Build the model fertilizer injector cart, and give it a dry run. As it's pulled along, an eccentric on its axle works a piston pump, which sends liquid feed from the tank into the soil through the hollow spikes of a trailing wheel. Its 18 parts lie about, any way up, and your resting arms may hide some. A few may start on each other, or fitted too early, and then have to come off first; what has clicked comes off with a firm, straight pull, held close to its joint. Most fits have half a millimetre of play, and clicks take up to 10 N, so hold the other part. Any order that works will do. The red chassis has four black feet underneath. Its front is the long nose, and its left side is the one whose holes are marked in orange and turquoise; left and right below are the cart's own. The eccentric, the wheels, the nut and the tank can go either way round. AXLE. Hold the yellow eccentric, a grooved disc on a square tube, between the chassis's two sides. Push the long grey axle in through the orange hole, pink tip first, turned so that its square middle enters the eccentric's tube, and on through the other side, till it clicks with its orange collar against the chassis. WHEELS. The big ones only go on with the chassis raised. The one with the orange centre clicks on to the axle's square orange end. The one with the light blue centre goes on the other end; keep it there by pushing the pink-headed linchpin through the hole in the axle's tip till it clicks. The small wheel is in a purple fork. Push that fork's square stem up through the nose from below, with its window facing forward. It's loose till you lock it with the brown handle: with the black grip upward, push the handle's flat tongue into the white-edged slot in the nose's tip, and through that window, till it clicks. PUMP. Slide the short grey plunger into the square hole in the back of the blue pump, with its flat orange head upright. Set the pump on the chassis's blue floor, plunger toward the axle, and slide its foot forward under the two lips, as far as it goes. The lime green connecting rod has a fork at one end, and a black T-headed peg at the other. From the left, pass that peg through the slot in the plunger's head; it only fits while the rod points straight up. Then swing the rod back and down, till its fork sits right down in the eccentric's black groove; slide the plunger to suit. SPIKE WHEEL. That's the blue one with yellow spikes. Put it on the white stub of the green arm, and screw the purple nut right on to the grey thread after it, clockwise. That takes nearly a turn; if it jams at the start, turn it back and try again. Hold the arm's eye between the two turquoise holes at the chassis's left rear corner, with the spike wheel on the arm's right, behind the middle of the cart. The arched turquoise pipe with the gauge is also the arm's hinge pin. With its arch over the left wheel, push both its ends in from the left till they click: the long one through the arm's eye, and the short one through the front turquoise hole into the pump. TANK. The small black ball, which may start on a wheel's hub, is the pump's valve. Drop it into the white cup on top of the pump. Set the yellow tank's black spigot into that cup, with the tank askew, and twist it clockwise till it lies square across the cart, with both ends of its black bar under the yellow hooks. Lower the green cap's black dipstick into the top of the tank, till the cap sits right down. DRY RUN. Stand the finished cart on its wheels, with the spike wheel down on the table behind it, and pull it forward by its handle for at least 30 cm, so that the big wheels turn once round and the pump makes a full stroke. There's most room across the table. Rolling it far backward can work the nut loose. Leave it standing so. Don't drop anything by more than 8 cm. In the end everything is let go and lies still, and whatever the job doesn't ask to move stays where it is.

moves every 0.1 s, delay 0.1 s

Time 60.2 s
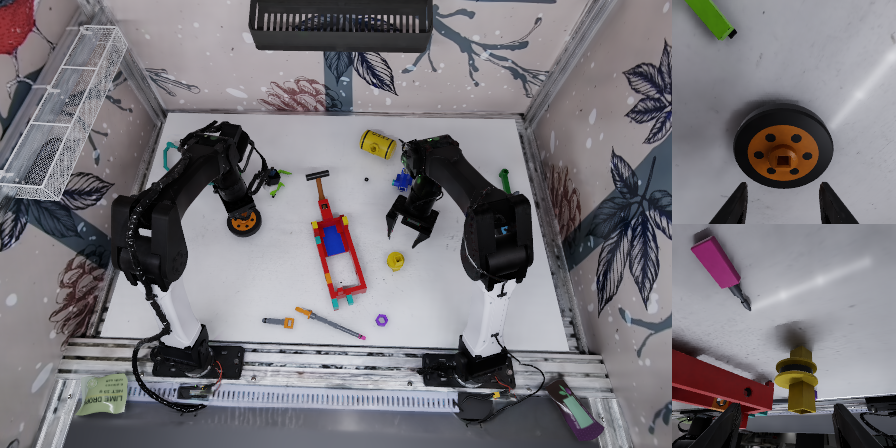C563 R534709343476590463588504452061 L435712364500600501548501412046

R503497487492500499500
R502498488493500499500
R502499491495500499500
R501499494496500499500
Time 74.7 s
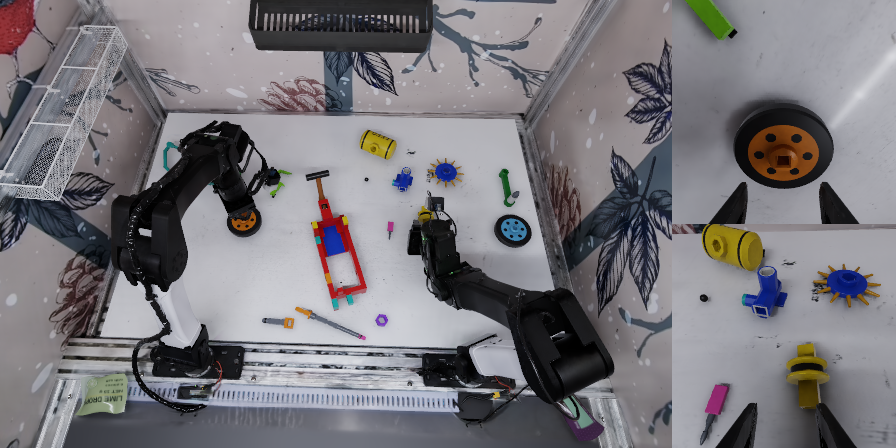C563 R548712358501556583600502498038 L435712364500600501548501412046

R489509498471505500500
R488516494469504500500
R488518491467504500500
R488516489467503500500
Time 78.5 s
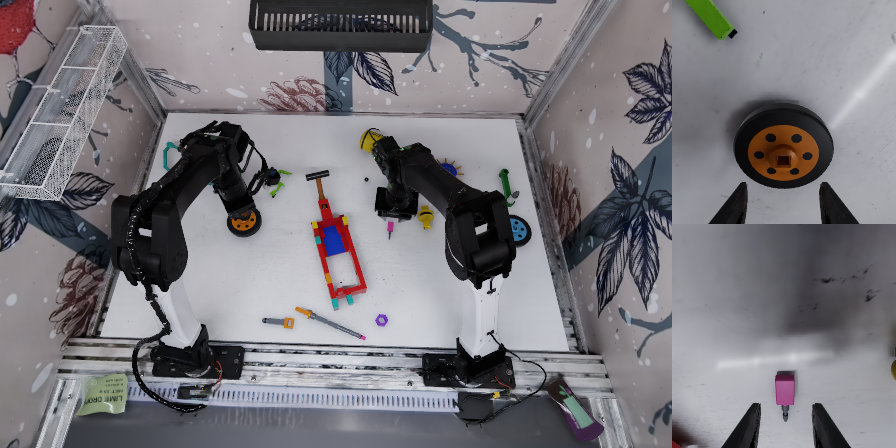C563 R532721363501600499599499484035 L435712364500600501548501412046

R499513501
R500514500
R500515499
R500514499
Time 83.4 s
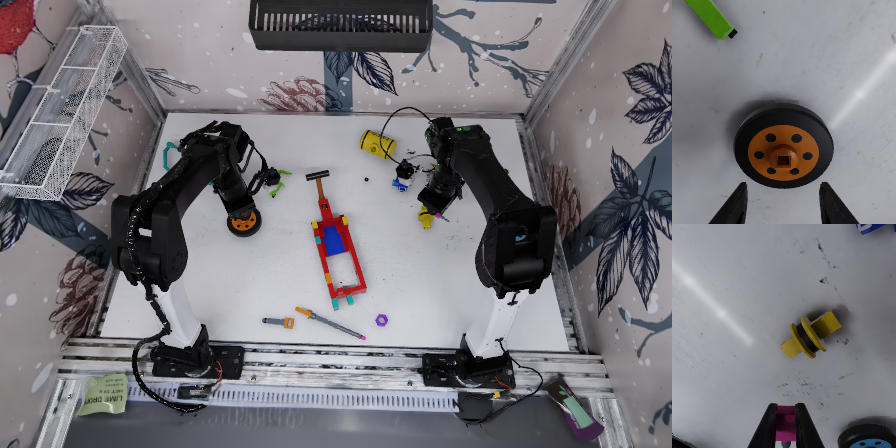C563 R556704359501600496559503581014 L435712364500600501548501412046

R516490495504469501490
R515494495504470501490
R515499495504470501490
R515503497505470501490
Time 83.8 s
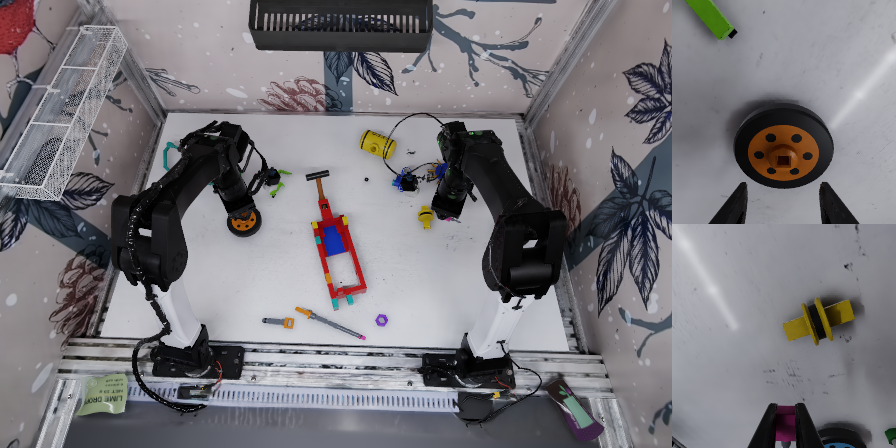C563 R561706357501600494535505594014 L435712364500600501548501412046

R515507497505469502490
R514510498506469502490
R514510499506469502490
R513511500507469502490
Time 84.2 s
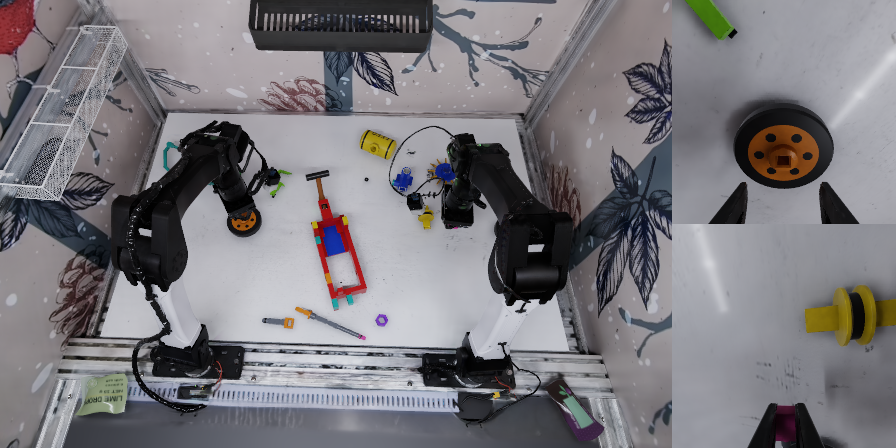C563 R566714353501600493509507599014 L435712364500600501548501412046

R513510501507469502490
R512510501507470502490
R507503504507477502490
R506502504506480501490
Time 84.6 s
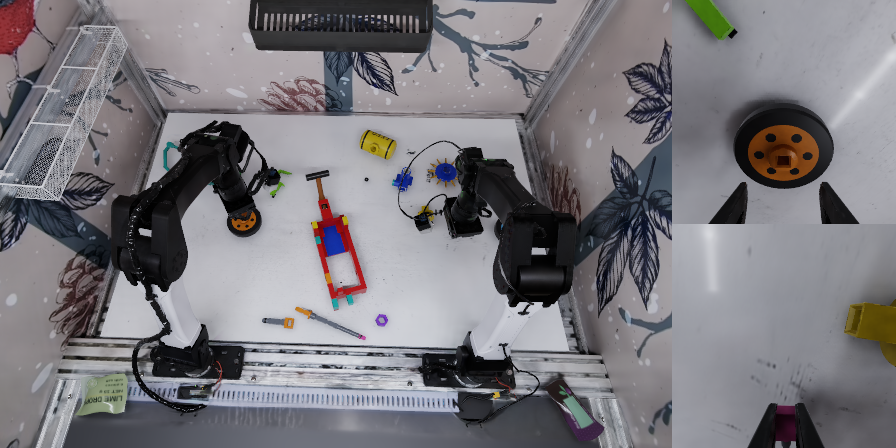C563 R571721351500600494483506598014 L435712364500600501548501412046

R505501504506482501490
R505503501505484501490
R504503501504488501490
R502501503505492501490
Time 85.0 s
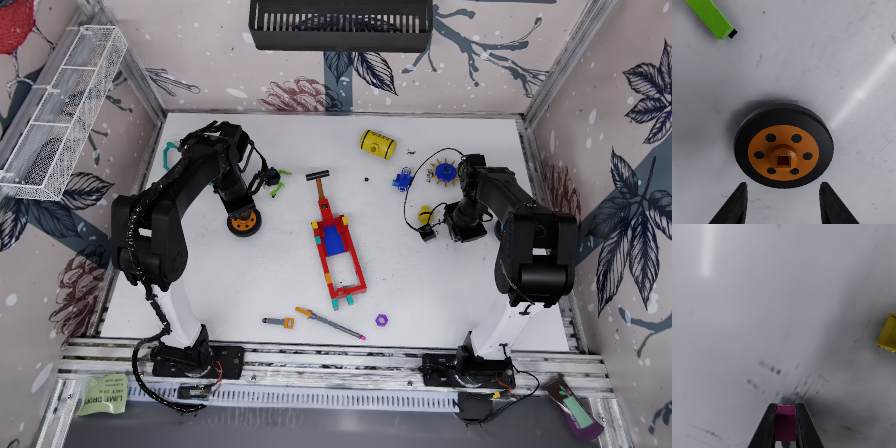C563 R572725351500600496469504595014 L435712364500600501548501412046

R500500505504495501490
R500501503503497501490
R500499503503498501490
R500502501
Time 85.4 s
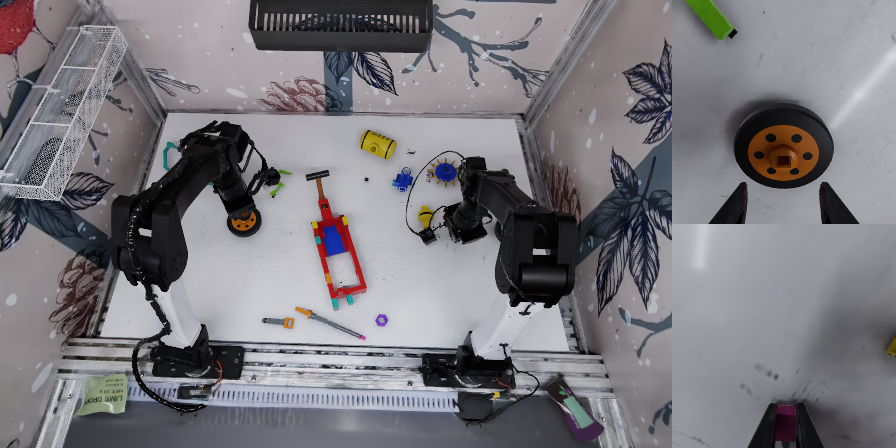C563 R572726352501600498466502594014 L435712364500600501548501412046

R499503500
hold
hold
hold
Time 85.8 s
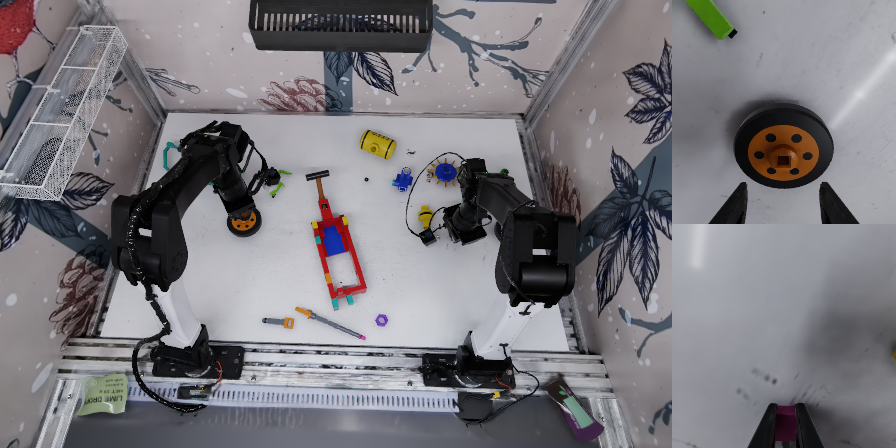C563 R573727352501600499465501594014 L435712364500600501548501412046

hold
R499499500500499501522
R499499500500499501522
R499499500500499501518
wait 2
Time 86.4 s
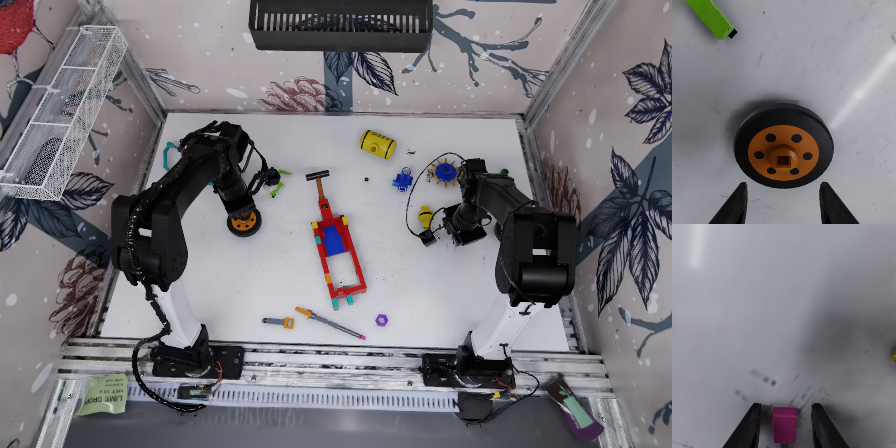C563 R572727352500600499464500593034 L435712364500600501548501412046

hold
R500493499
R500488499
R500477499
R500466499500501500500
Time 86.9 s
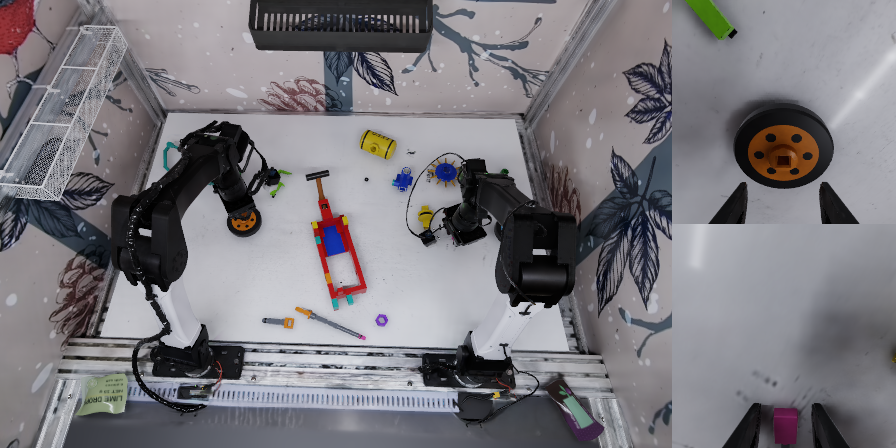C563 R572727351499600498464502593034 L435712364500600501548501412046

R491461497502507501500
R482462492502512502500
R471466485501519503500
R462470483501523503500
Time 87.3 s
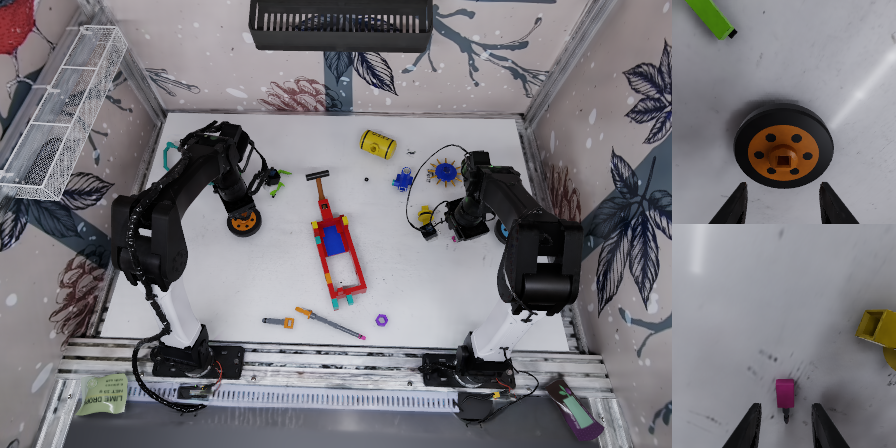C563 R569718351498600501471499596034 L435712364500600501548501412046

R471477487501519503500
R473478486501522503500
R472479483500524503500
R477483485500520502500
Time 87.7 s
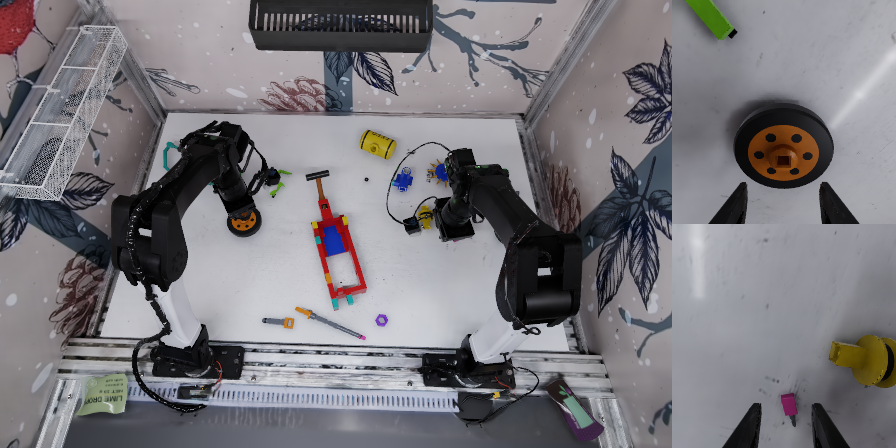C563 R559712348496600503489496599034 L435712364500600501548501412046

R472482483500521503500
R471481482500525504500
R477484485500521503500
R473483485501522504500
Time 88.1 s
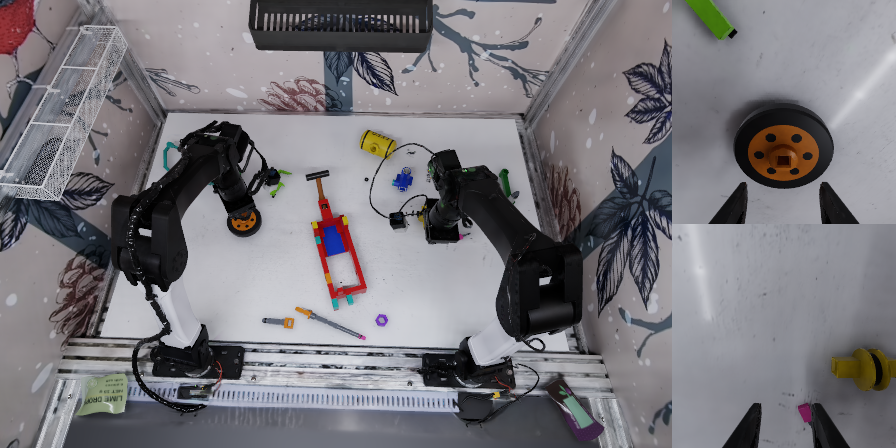C563 R549707344493600505505495600034 L435712364500600501548501412046

R471483484501525504500
R464483482501528504500
R460483481502529504500
R462486482502531505500
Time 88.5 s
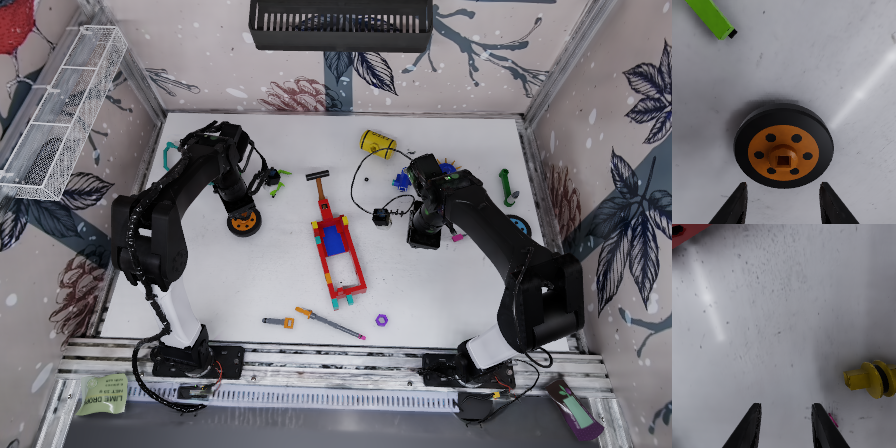C563 R538703339491599507525495597034 L435712364500600501548501412046

R464488484503533504500
R465490486503534504500
R464493488504534504500
R463496491505534505500
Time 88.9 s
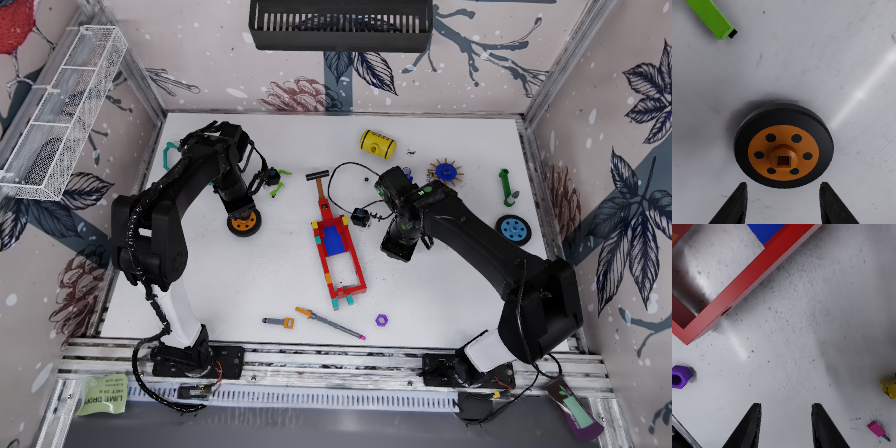C563 R525702332490599508548497588034 L435712364500600501548501412046

R462498493506534505500
R461502494506534505500
R460506495506534505500
R459508496506535505500
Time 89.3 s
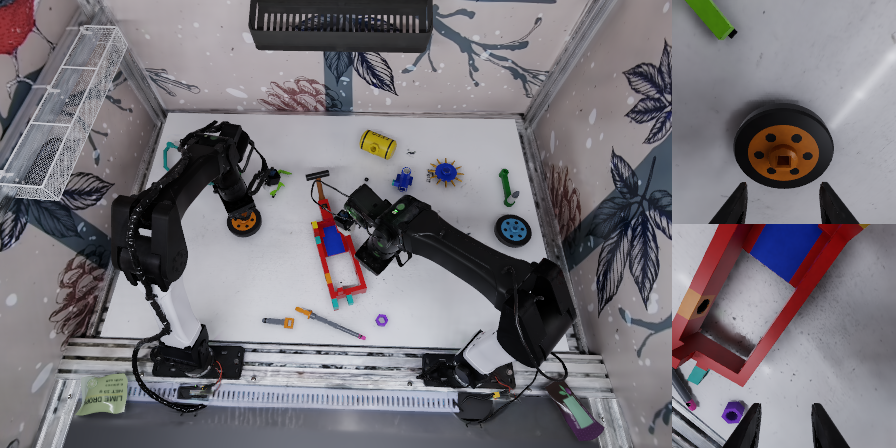C563 R513703326490599512569498572034 L435712364500600501548501412046

R459508497507534506500
R469502503507527506500
R471498505508525506500
R472496507508523506500
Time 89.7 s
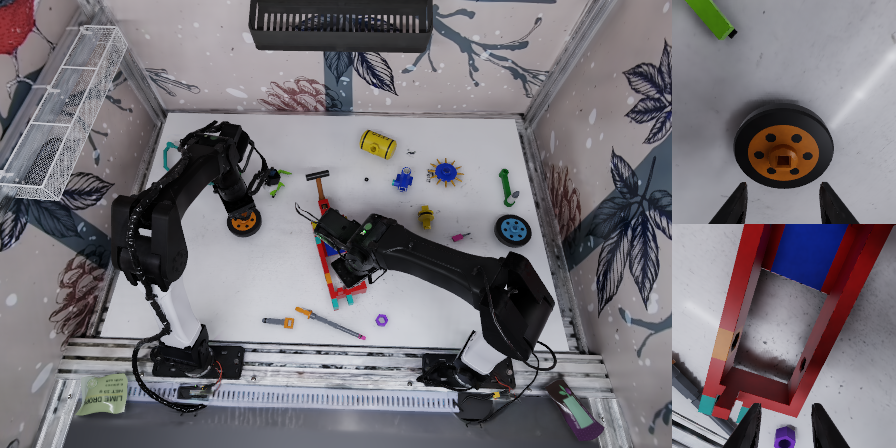C563 R504708322493599514584498554034 L435712364500600501548501412046

R470496506508521506500
R474497505507517505500
R478496506507515505500
R480495507507513504500
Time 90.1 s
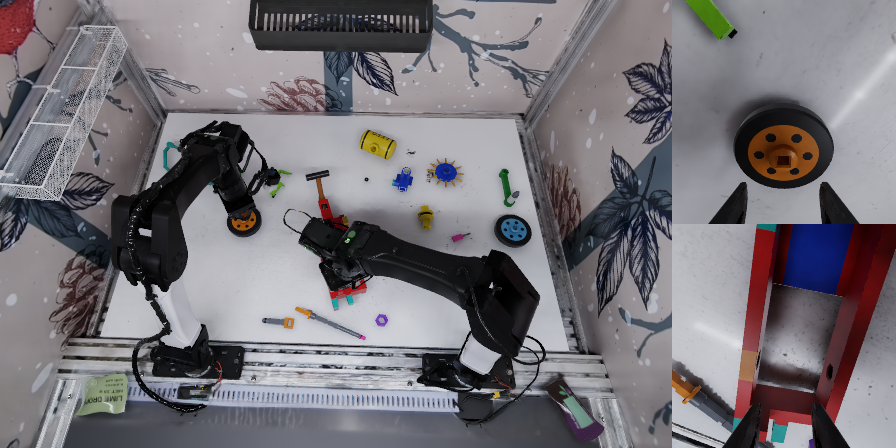C563 R498710321494598517592499540034 L435712364500600501548501412046

R481495507507511504500
R482495507507510504500
R483495507507510504500
R483495507507509504500
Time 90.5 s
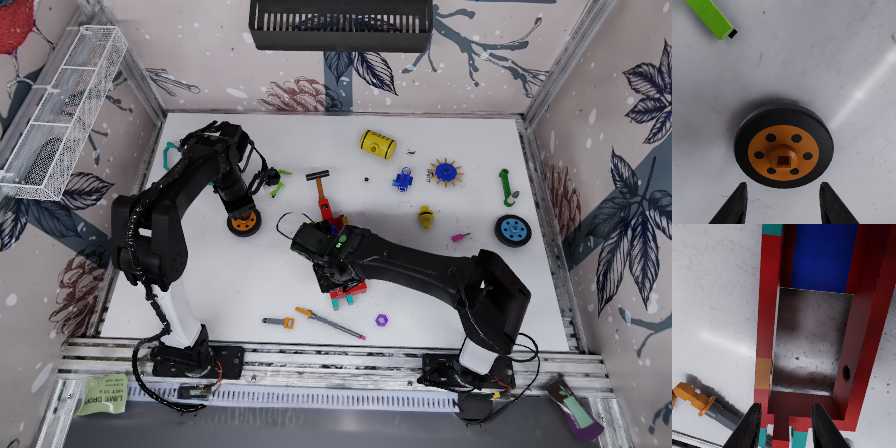C563 R495710320495598518594499533034 L435712364500600501548501412046

R482495507507509504500
R485494507506507503500
R488493508506505503500
R490492509506504503500
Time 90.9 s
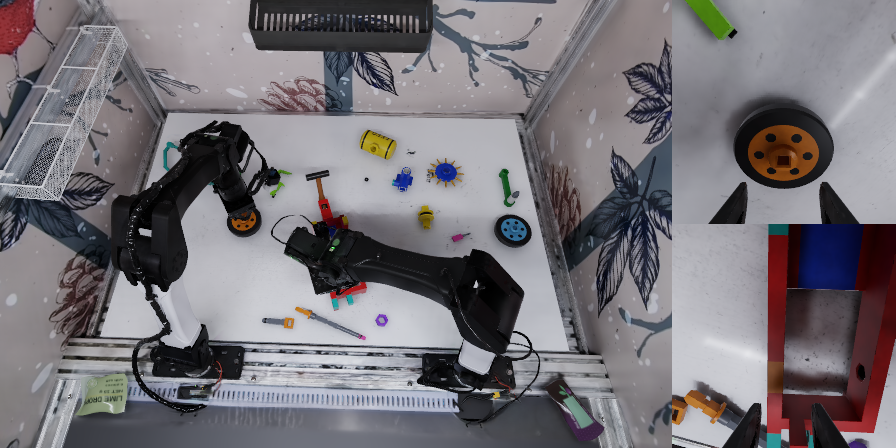C563 R493711319494598519596500528034 L435712364500600501548501412046

R491492509506503503500
R491492509506503502500
R491492509506502502500
R493494507505502502500
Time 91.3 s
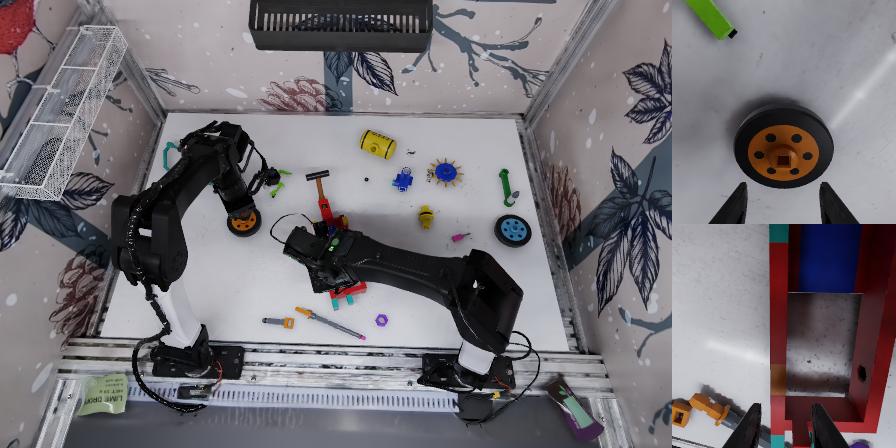C563 R491710320494597522596500527034 L435712364500600501548501412046

R496498504504501501500
R499500503
R499500501
hold
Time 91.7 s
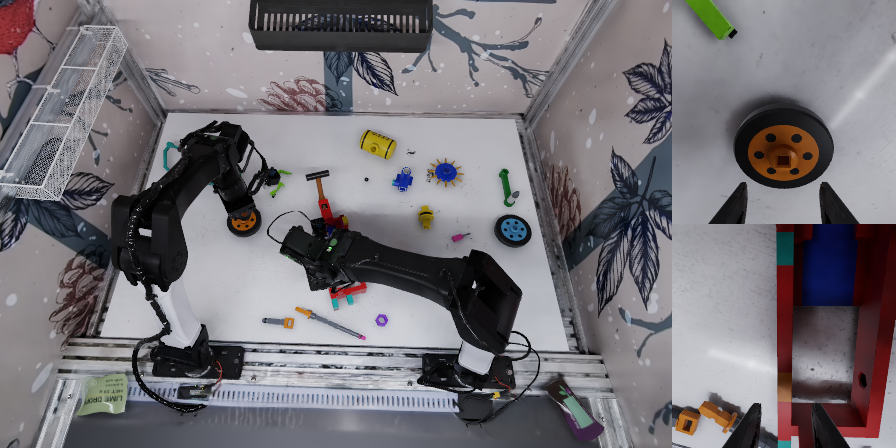C563 R490709322493596525597500526034 L435712364500600501548501412046

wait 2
R500505500
R500510502
R499519504
R500526505
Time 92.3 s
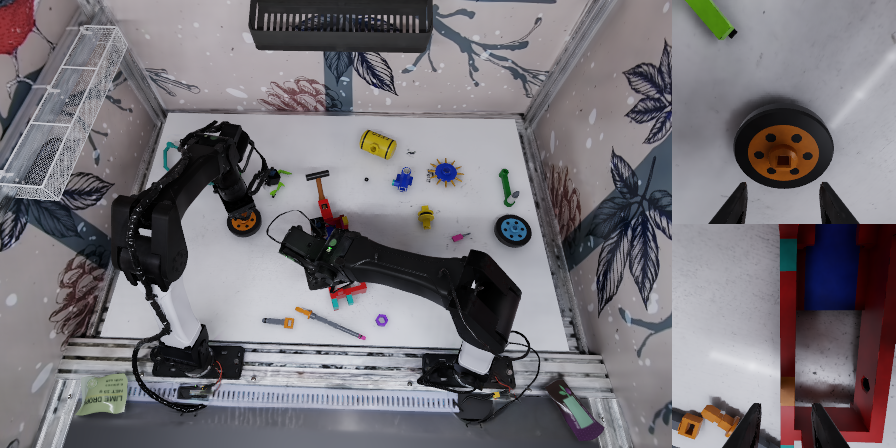C563 R489710322492596526597501526034 L435712364500600501548501412046

R501523505
R500520505
R500516506
R501516506
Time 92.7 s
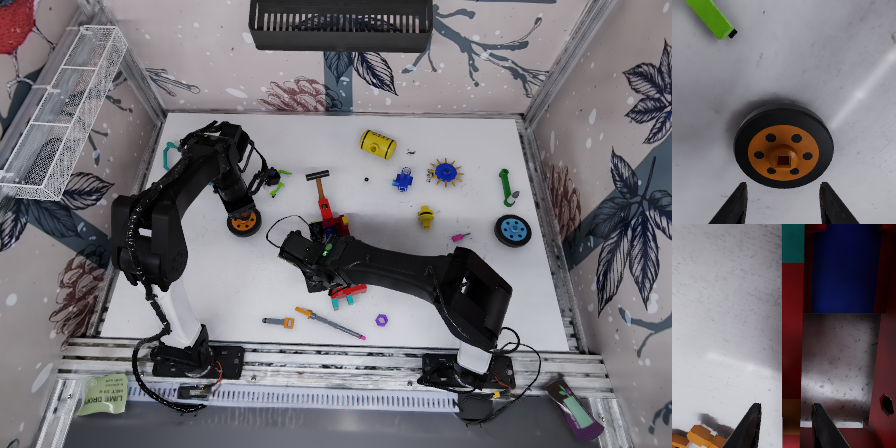C563 R489716323493596526597500525034 L435712364500600501548501412046

R502514504
R502512504
R502512503
R503513503
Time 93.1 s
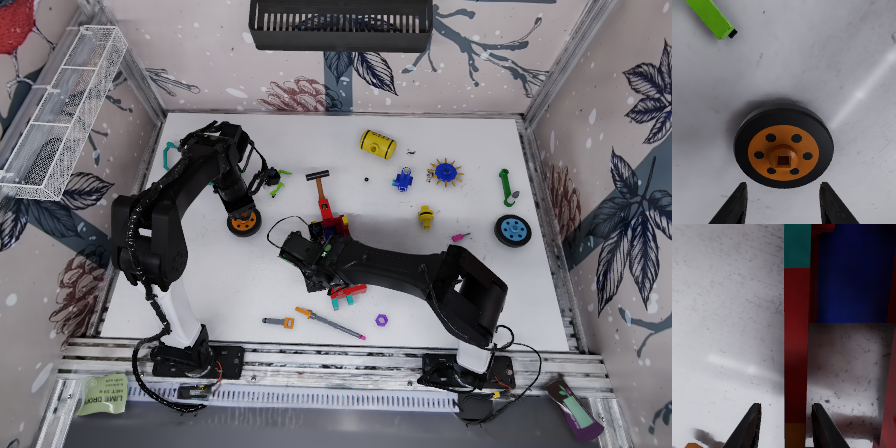C563 R488719324492596526597501525034 L435712364500600501548501412046

R504513503
R505512502
R504511502
R504509501
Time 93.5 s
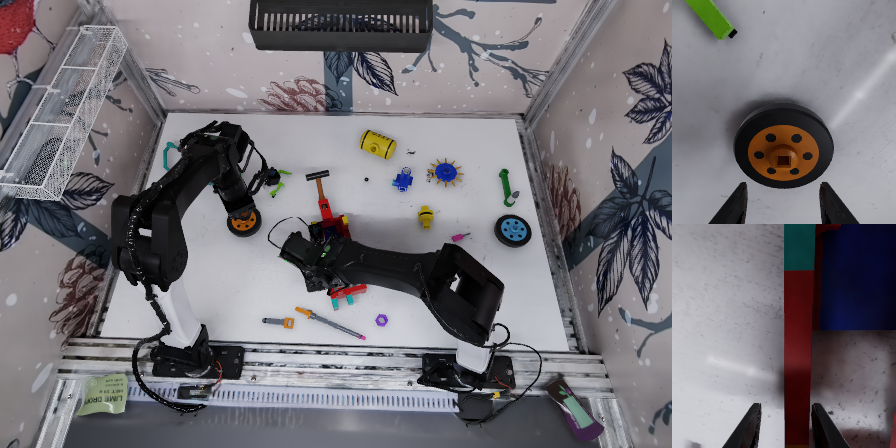C563 R488722325492596527597501525034 L435712364500600501548501412046

R504507501
R505506501
R506505500
R506505500
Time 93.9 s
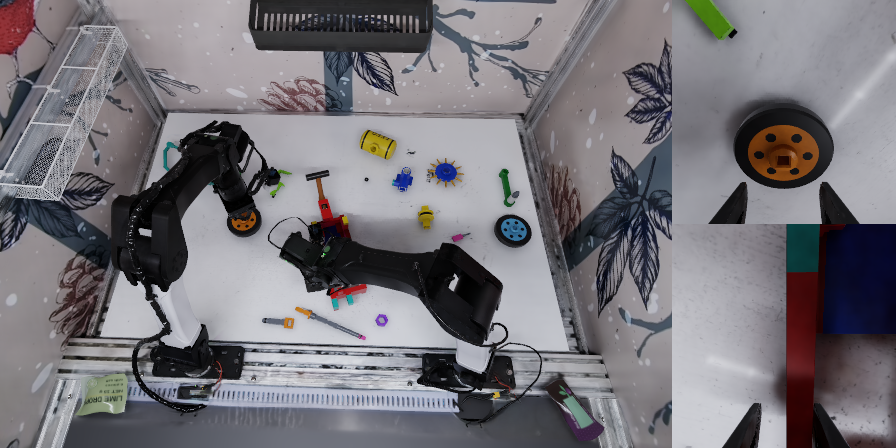C563 R487722325492596527597501525034 L435712364500600501548501412046

R506505500498499498500
R505504500
R503503499
R501502498
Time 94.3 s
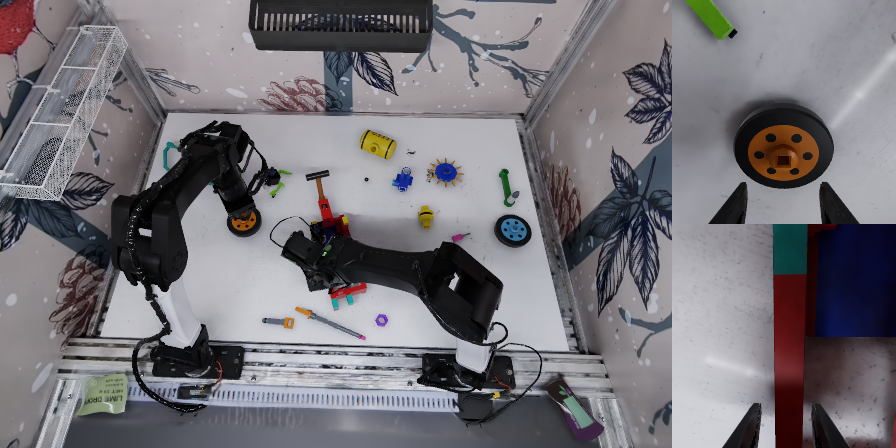C563 R489723326493596526597500526034 L435712364500600501548501412046

R501502497
R501501498
hold
hold
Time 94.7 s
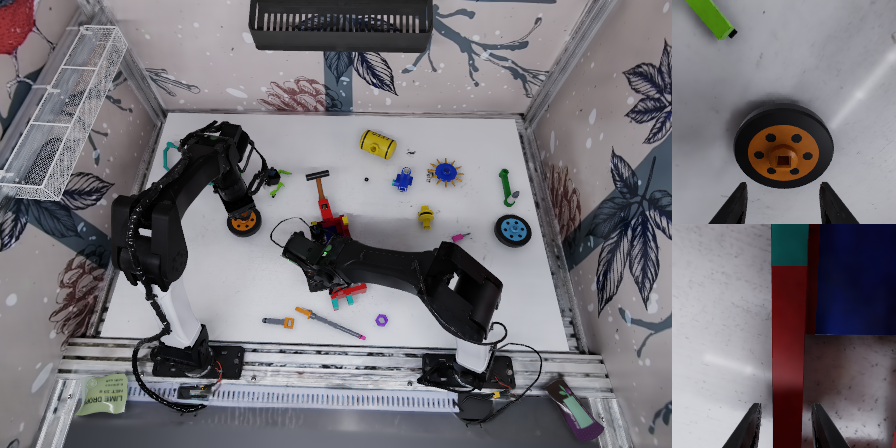C563 R489724325493597525597500526034 L435712364500600501548501412046

hold
R499499500500500500465
R499499500500500500465
R499499500500500500486
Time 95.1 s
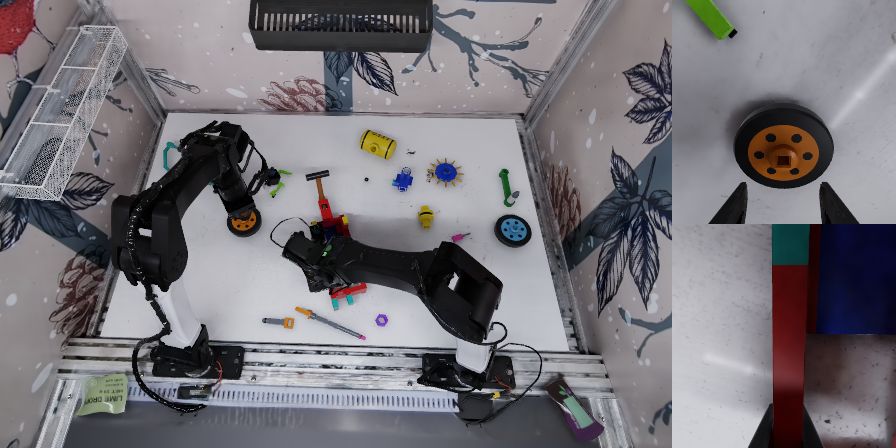C563 R489724325493597525597500526012 L435712364500600501548501412046

R498499500500500501489
R498499500500500501489
R498499500500500501489
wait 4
R500494500 L503499497501501497500
R500488500 L505497494502502494500
R502475501499498500490 L510495488504503488494
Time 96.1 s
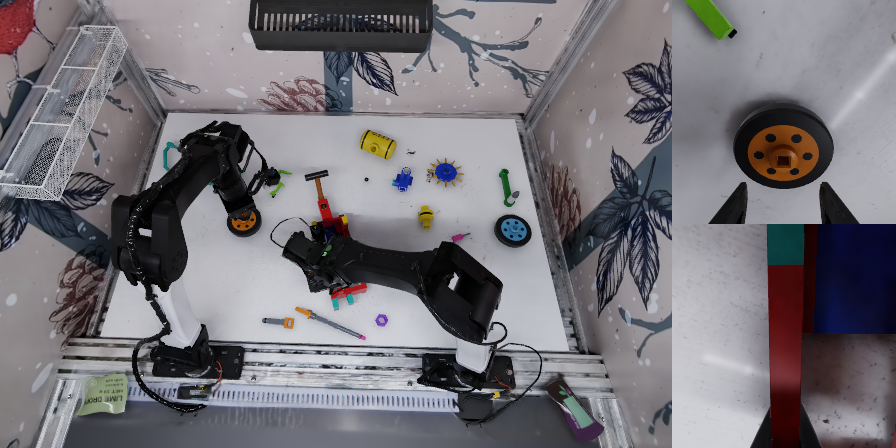C563 R489724325493597525597500526012 L436713364501600500548500412046

R504462501499496500490 L513489484507505483494
R509451503500491499490 L516484485509506480500
R514442507501487499490 L519484488511507478500
R514442510503486500490 L519488492510507480500
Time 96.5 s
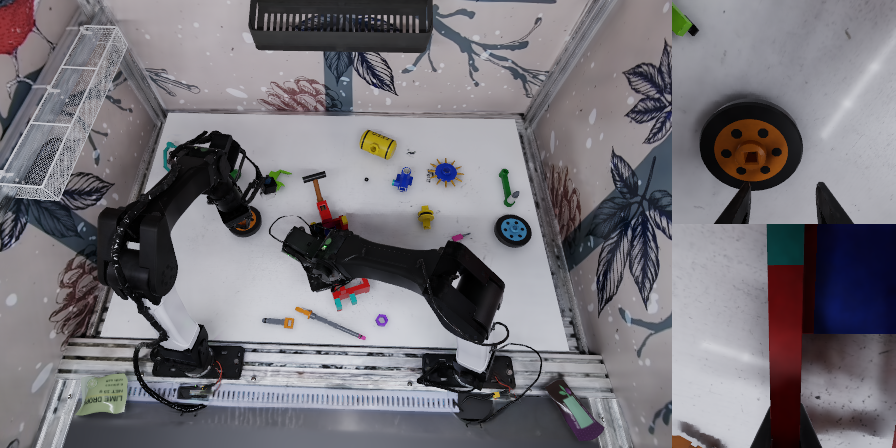C563 R491717324495598518595499532012 L437711356516599502545495411042

R516441509503484500490 L519492492509507481500
R518443506502482499490 L519492492509507481500
R518445505502481499490 L518491492509507481500
R520443504502480500490 L519490490510507480500
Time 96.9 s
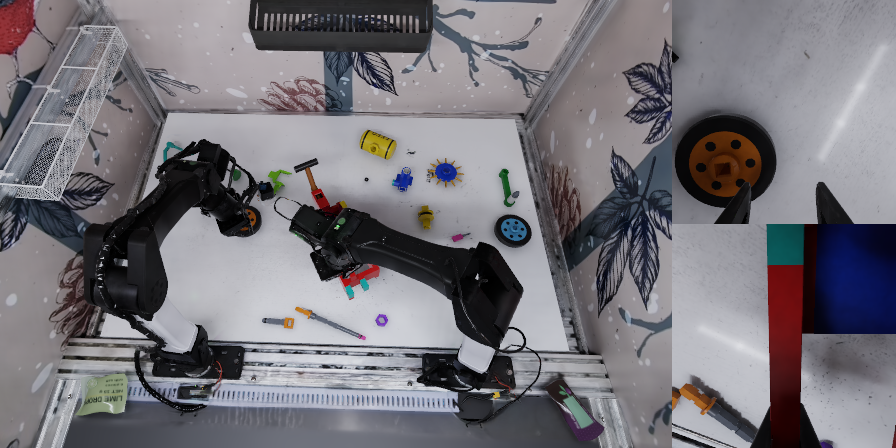C563 R496704326494599514589499546012 L441711352532595505540491409041

R520441504502479500490 L521490490511507478500
R517448502503482501490 L519491491510507481500
R519455501503480501490 L520490490511507479500
R522463499502477501490 L522489489513508476500
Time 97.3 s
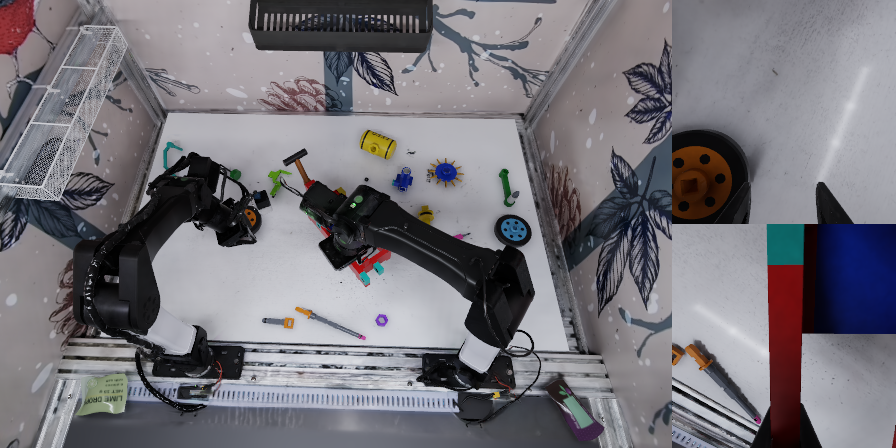C563 R500692327492599512580499560012 L444711347547588507534489407041

R525471500501474502490 L523489484513509474494
R525475501502472503490 L524487484514509472494
R523479500503470505490 L525486485515510472500
R522484497503469505490 L525486484515510471500
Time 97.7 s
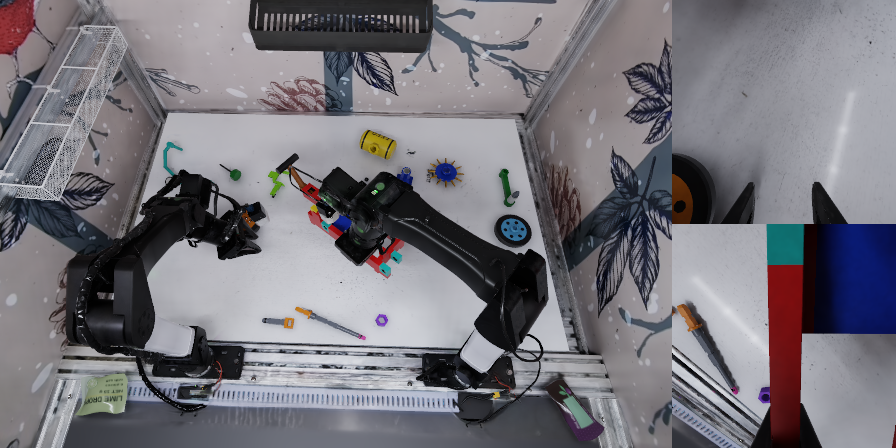C563 R508687327491599506564501577012 L448712339566574509527488404036

R521493494503469505490 L525486484515510471500
R519500494503469506490 L524487484516509471500
R515513495503471507490 L523489484516509471500
R510521498505473509490 L522491485516509472500
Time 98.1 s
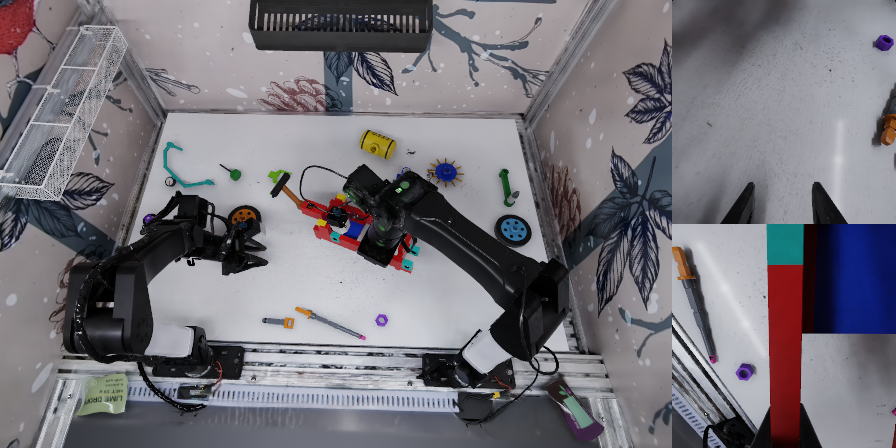C563 R517691324489599499541505591012 L454713332583555508517488402036

R502516502506479509490 L517489491514507478500
R498517504507480511490 L515493491514507478500
R496518506508480512490 L515496488514507477500
R499524504508480513490 L512497489511505481500
